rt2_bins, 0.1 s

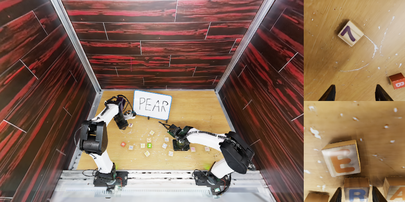R 170 -130 19, -1 -2 -100, 1 -100 2, 40. L 318 270 74, -1 1 -100, -84 -55 0, 52. Camera -112 55 891, 63 0 -78, 0 -100 0

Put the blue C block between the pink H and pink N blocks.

0 127 132 135 128 128 122 115 128 128 128 128 128 128 115
